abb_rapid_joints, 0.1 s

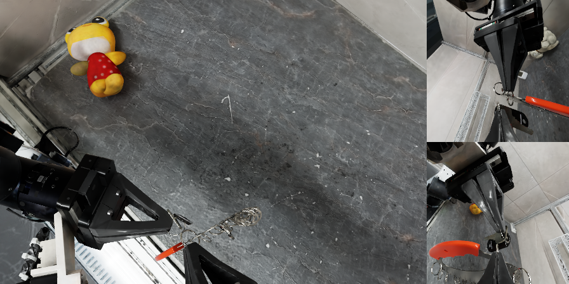R joints 62 51 59 -23 -14 -51, 116 -5 363, 23 94 -24, 70 2 72, 1. L joints -76 34 40 -4 -16 69, 113 51 365, 50 -87 2, -32 -20 -93, 2. Camera 145 -2 750, 19 18 -97, 70 -71 0
T_ROB_R: MoveAbsJ [61.7,51.4,59.0,-22.5,-14.3,-51.5], vmax, fine, tool0;
T_ROB_R: g_MoveTo 1.1;
T_ROB_L: MoveAbsJ [-76.3,33.9,40.4,-4.4,-16.2,69.3], vmax, fine, tool0;
T_ROB_L: g_MoveTo 2.3;

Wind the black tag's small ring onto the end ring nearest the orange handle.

T_ROB_R: MoveAbsJ [61.7,51.4,59.0,-22.4,-14.3,-51.5], vmax, fine, tool0;
T_ROB_R: g_MoveTo 0.0;
T_ROB_L: MoveAbsJ [-76.6,34.0,39.3,-2.8,-16.8,70.1], vmax, fine, tool0;
T_ROB_L: g_MoveTo 0.0;
